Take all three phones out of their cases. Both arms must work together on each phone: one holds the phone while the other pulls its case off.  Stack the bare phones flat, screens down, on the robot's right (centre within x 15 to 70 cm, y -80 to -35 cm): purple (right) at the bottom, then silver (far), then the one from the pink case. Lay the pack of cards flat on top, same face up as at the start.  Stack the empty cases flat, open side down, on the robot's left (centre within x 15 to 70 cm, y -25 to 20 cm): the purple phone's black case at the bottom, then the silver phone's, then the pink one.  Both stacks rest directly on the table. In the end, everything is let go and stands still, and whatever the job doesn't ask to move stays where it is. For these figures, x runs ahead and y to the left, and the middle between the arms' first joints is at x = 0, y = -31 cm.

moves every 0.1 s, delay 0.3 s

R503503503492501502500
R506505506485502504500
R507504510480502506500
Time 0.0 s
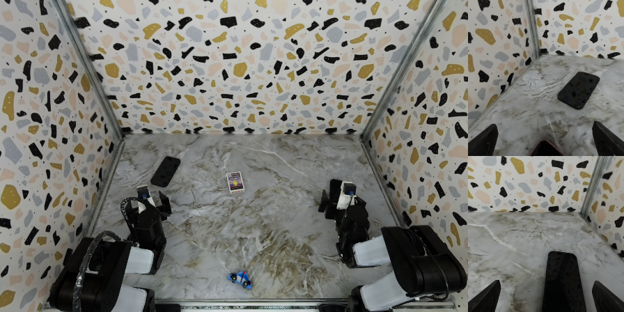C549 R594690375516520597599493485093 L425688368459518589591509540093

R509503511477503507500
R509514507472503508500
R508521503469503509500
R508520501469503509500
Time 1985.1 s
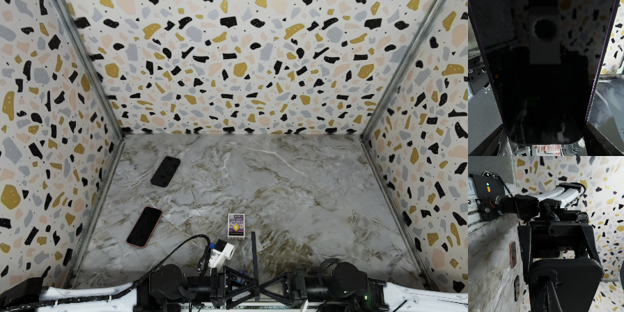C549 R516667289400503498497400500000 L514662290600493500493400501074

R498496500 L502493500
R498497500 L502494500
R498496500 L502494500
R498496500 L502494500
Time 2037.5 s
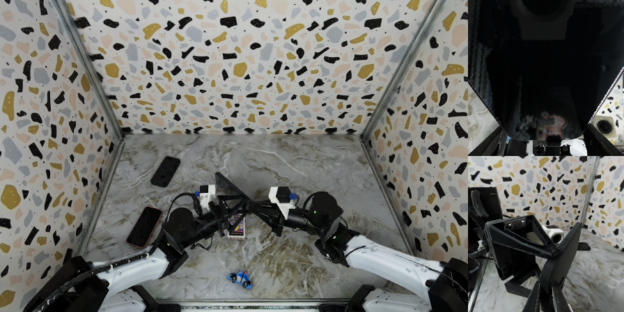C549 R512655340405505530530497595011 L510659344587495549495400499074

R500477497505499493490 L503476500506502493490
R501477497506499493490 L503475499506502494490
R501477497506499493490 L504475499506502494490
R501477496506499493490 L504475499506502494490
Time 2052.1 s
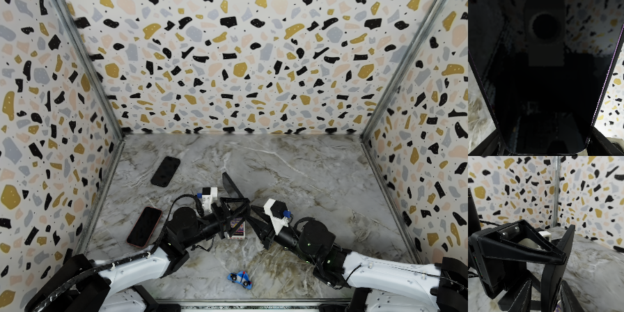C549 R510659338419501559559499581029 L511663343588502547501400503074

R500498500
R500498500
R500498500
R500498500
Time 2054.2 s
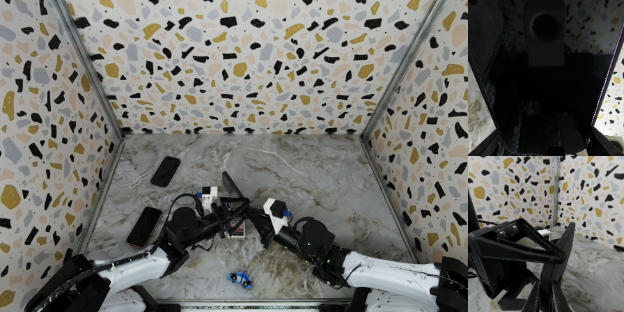C549 R510659338420501559559500580012 L511663343588502547501400502074

R500500500500500500508
hold
hold
hold
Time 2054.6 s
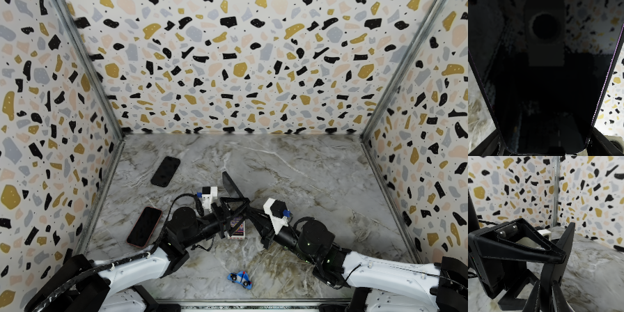C549 R510659338420501559559500580011 L511663343588502547501400502074

R500500500500500500490
hold
hold
hold
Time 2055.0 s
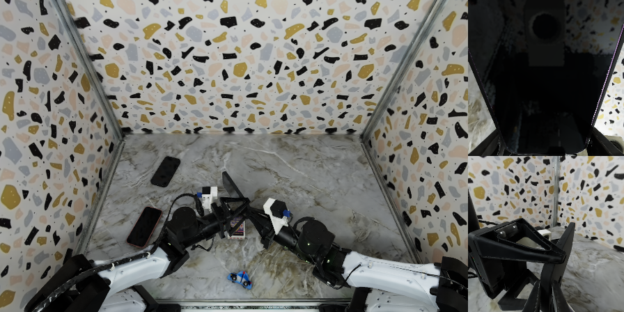C549 R510658338420501559559500580011 L511663343588502547501400502074

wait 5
R500500500500500500522
R500500500500500500522
R500500500500500500517
hold
hold
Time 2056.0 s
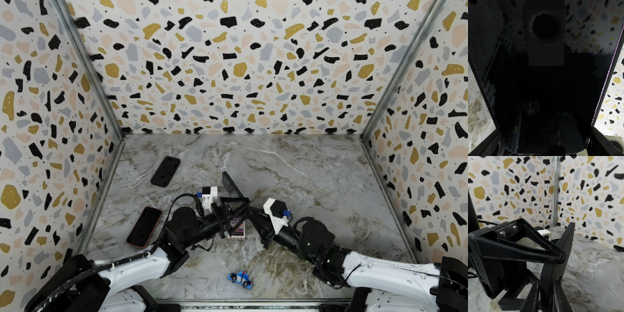C549 R510658338420501560560500580023 L511663343588502547501400502074

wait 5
R500500500500506500500
R500500500500512500500
R501500501500518500500
R504500505500522500500
R508501510500525500500
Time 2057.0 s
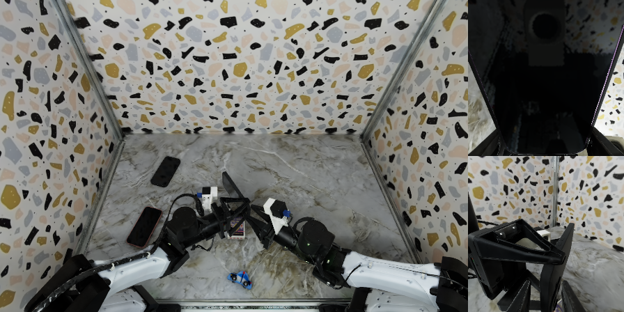C549 R510658338420501561561500580031 L511663343588502547501400502074

R508501509500526500500
R508501511500524500500
R508500512500522500500
R506500513500515500500
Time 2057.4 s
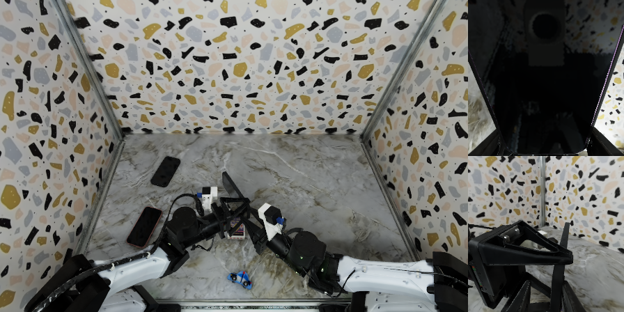C549 R508658336431501573573499569031 L511663343588502547501400502074

R504500513500510500500
R503502511500506500500
R500503510500504500500
R499503511499503499500
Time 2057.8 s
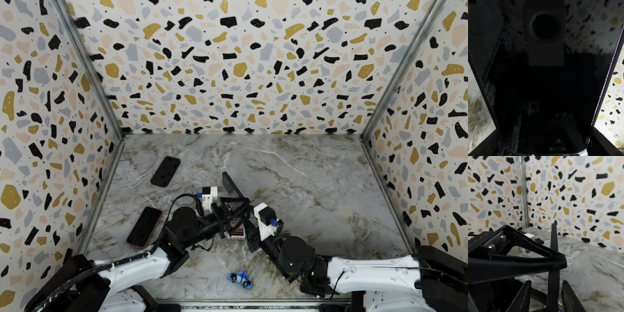C549 R508658339444500583583499556031 L511663343588502547501400502074

R499503512
R500502509
R500506506
R500507503
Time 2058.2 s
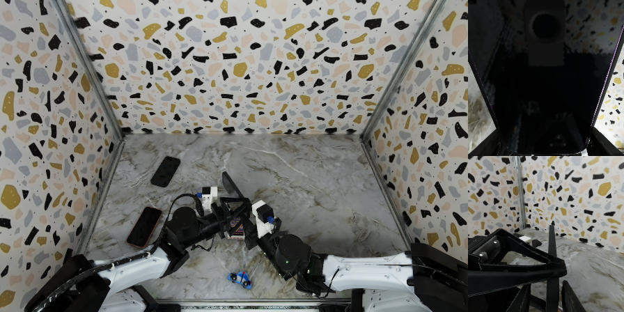C549 R507657341447499585585499553031 L511663344588502547501400502074

R501506503
R501506503
R501506503
R501505502
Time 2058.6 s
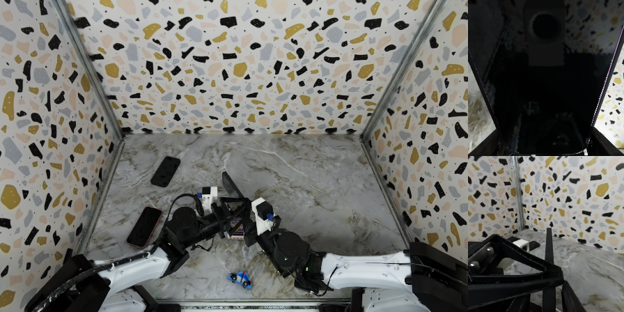C549 R507657342448499585585499552031 L511663344588502547501400502074

R500504502
R500503501
R500503500
R500503500
R500503500
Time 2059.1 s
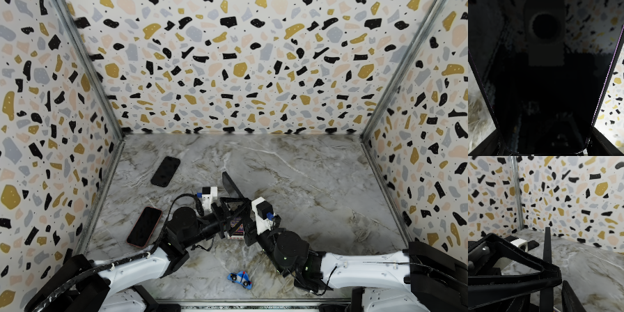C549 R508657343448500586586499552031 L511663344588502547501400502074

hold
hold
hold
hold
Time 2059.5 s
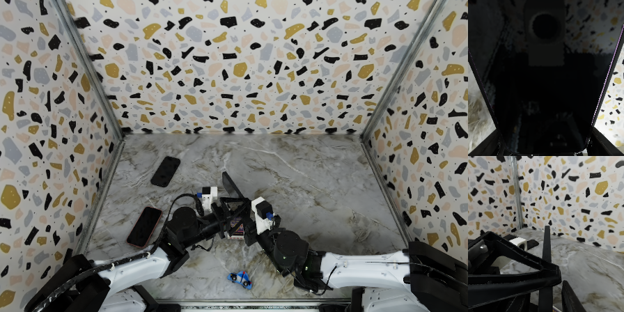C549 R508658343448501586586499552031 L511663344588502547501400502074

R500501499500500500469
R500500500500500500469
R500501500500500500488
R500501500501500500493
R500501500501500499493
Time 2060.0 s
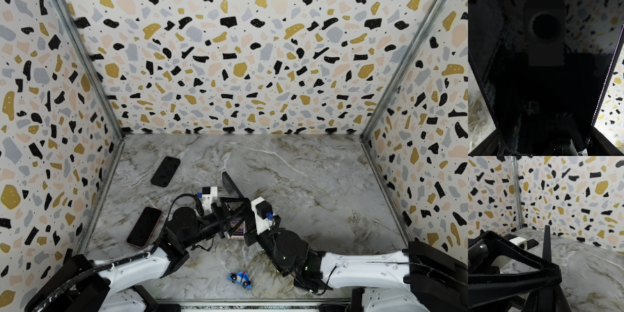C549 R508658343448501586586499552011 L511663344588502547501400502074

R501500500501500499493
R501501499
R500501499
R500500499
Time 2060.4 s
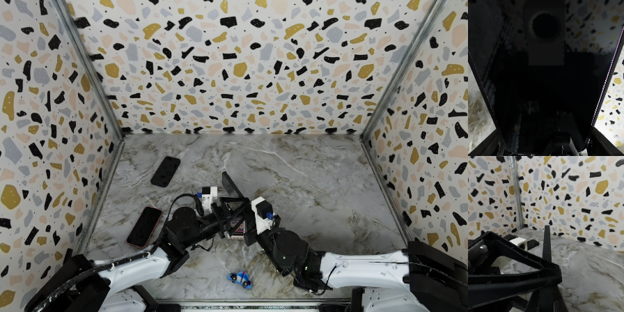C549 R507658343448500586586500552009 L511663344588502547501400502074

R501501499
hold
hold
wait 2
R501502500 L501502500499500500514
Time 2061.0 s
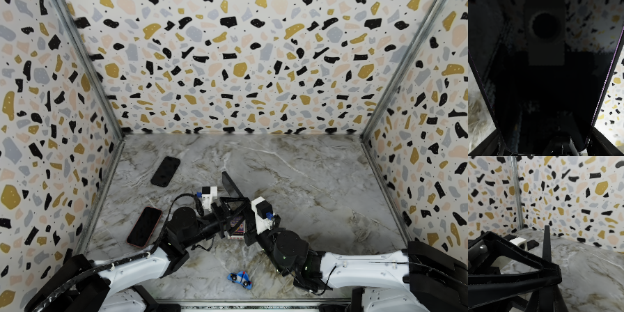C549 R507658343448500586586499552009 L511663344588502547501400501074

R501502500 L501502500499500500512
L500502500499500500510
L500504501
L500504501
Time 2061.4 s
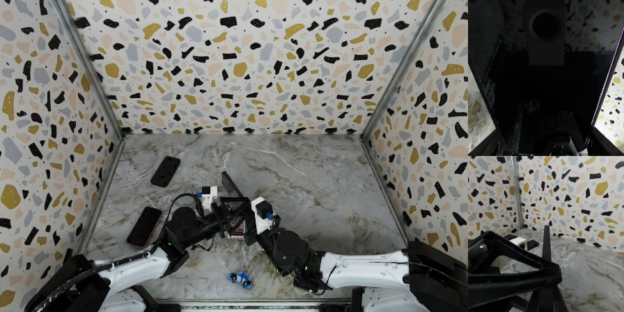C549 R507658343448500586585498552009 L511662344588501547501400501080

L500504501
L500504501
L500504501
L500503501
L500503501
L500503501
L500503501
L500503501
L500503500
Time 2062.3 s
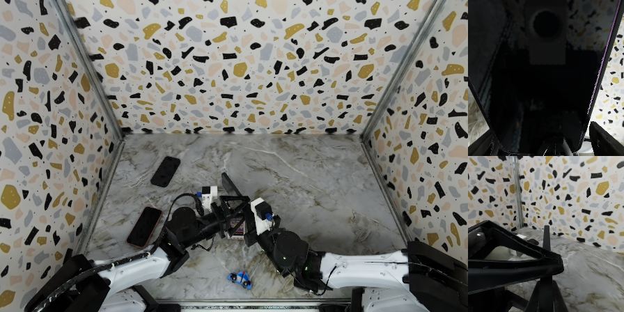C549 R507659343448501585585498552009 L511662344588501547500400501086

L500503500
L500503501
L500502500
L500502500
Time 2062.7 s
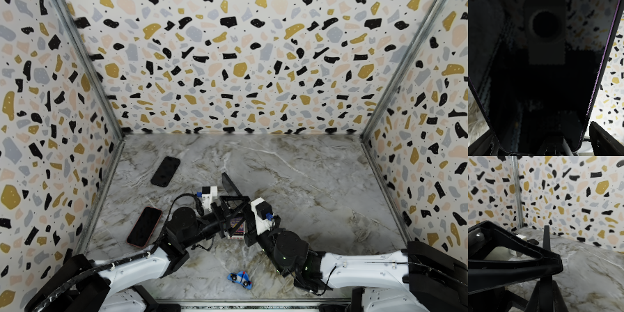C549 R508659343448501585585498552009 L511662344588501547500400501086

R499498500
R499498500
R500498500 L498502499
R499498500 L496502498
R499498500 L495502497
R499498500 L494502496
R500498500 L492502495
R500498500 L491503494
L492503495
L494504495
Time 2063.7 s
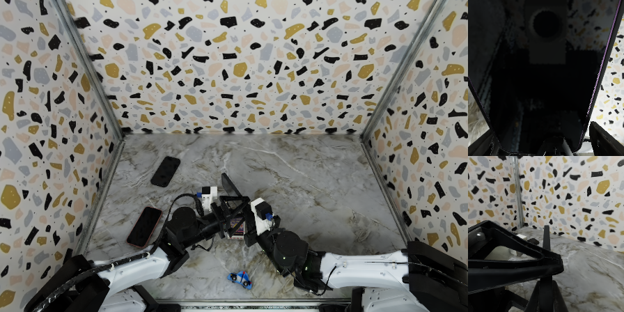C549 R507659343448501585585498552009 L511662343588502547501400502086

L495504496
L495504496
L495504496
L495504496
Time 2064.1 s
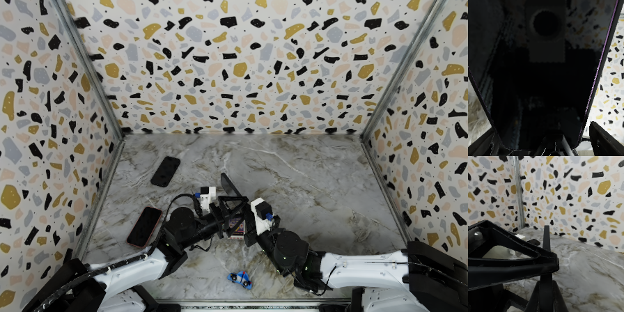C549 R507659343447501585585499553009 L510662343588502547501400502086

L497504496
L499504497
L500503499
hold
hold
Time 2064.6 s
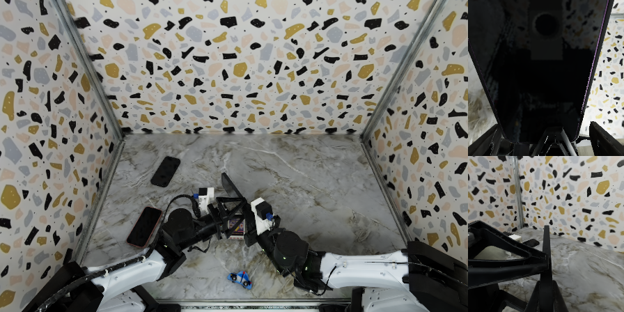C549 R507659343448501585585499552009 L509662342588501548501400502086

hold
L500501500500499500500
L500502500500497500500
L500503500500496500500
L499502501500494500500
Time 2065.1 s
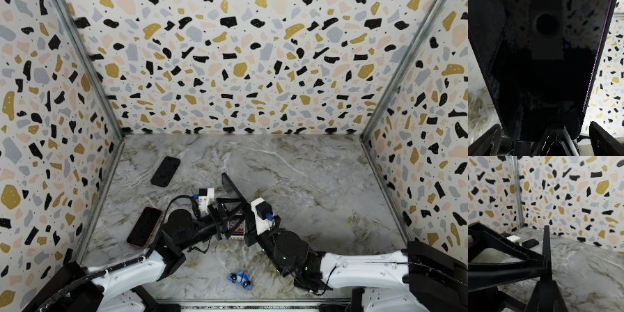C549 R508659343448501585585499552009 L509663342588501547501400502086

L500500501500495500500
L499498502500496500500
L499497502
L499498501
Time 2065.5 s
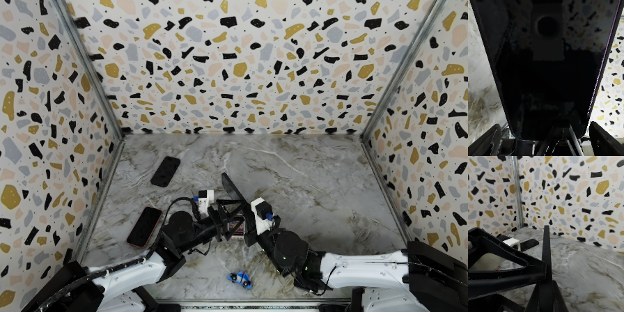C549 R508659343448501585585498552009 L508664342587502549501400502086

hold
hold
L501502500
L501502500
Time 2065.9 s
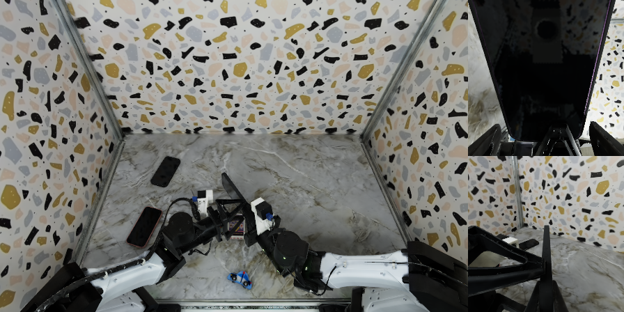C549 R508659343448501585585498552009 L508663342586501551501400502086

hold
hold
hold
hold
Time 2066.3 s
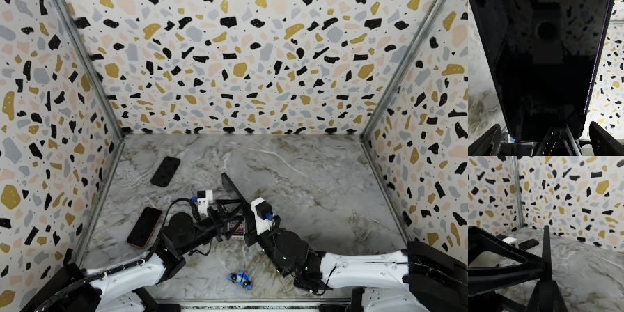C549 R508659343448501585585498552009 L508664342586502552501400502086

L501498500
L501498500
L501498500501501499495
L500498501501500499495
L500498501501500499495
L500498501501500499495
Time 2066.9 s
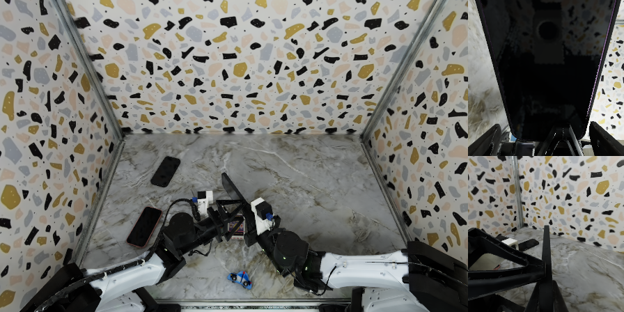C549 R508659343448501585585498552009 L508664342586503552502400503085

L500498501501500499495
L500498501501500500495
L500499501500500500495
L500500501500500500495
